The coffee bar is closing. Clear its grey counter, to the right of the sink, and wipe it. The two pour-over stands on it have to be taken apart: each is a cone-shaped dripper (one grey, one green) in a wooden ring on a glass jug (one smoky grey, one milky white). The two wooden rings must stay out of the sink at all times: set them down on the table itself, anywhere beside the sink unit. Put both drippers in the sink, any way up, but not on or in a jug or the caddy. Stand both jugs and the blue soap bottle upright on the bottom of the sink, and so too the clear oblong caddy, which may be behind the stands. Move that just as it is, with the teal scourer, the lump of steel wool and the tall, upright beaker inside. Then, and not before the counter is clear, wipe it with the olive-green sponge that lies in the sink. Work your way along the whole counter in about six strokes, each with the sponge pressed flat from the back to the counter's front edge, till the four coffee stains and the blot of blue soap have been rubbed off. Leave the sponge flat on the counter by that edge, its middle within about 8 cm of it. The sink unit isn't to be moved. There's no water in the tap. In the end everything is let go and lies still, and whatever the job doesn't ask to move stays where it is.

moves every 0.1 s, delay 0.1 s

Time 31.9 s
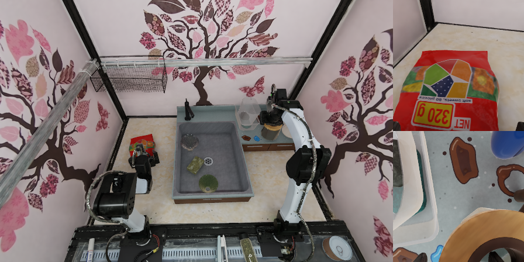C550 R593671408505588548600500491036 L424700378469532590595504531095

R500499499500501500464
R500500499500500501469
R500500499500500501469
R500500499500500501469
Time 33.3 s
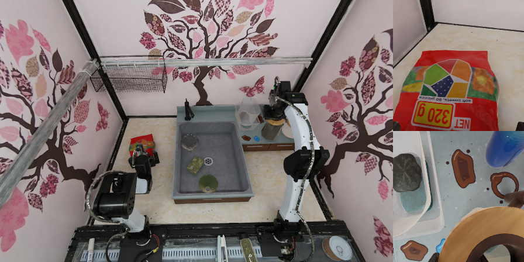C550 R593661408504587549600500491031 L424700378469532590595504531095

hold
R501498501
R501497501
R501495501
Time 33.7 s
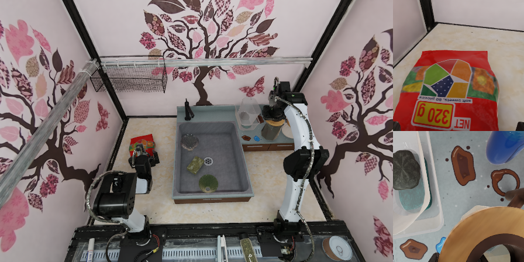C550 R593663408504588547600500491031 L424700378469532590595504531095

R501495501
R501496501
R501497500
R501497500
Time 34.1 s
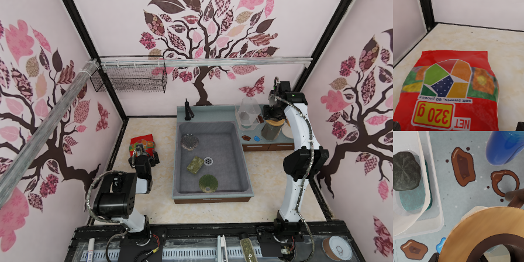C550 R593662408504588548600500491031 L424700378469532590595504531095

R498498487
R496498474
R492499455
R489490445504499500490
R489494441508499500490
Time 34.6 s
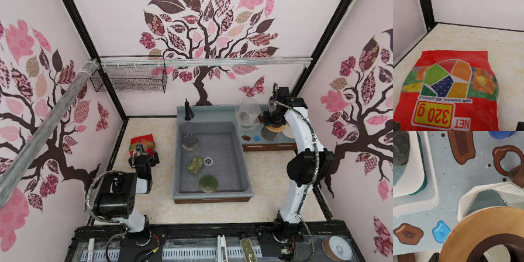C550 R592667396505591542600499490031 L424700378469532590595504531095

R490506440509500500490
R493528445507500500490
R495542452506500500490
R497551462506500500490
